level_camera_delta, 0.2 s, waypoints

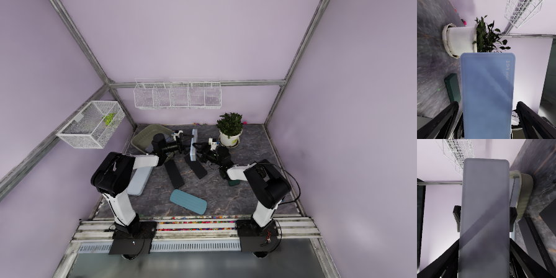R -79 597 418, -87 1 49, 0 100 -1, 68. L -101 598 469, 95 2 31, 1 -100 3, 89. Camera 794, 0 77 63, 100 0 0

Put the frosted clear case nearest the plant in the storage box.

R500500500500500500459 L502503508499498500501
